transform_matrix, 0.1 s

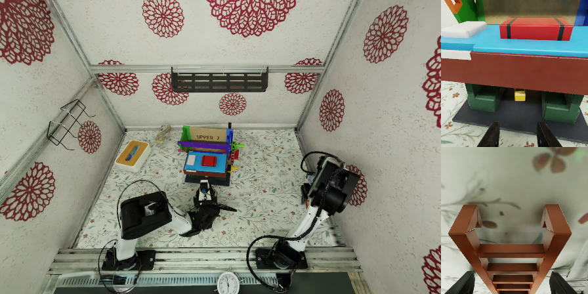R 238 -500 17, -27 4 -96, -16 -99 0, 65. L 288 5 92, 99 4 -12, 4 -100 0, 33. Camera -130 -64 879, 64 0 -77, -1 -100 0
right matrix: 0.950 -0.158 -0.269 0.238 -0.153 -0.987 0.041 -0.500 -0.272 0.002 -0.962 0.017; gripper: 0.065
left matrix: 0.122 0.035 0.992 0.288 0.003 -0.999 0.035 0.005 0.992 -0.001 -0.123 0.092; gripper: 0.033

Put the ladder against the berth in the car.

right matrix: 0.957 -0.135 -0.255 0.238 -0.133 -0.991 0.027 -0.501 -0.257 0.008 -0.966 0.015; gripper: 0.067
left matrix: 0.123 0.036 0.992 0.288 0.002 -0.999 0.036 0.005 0.992 -0.002 -0.123 0.092
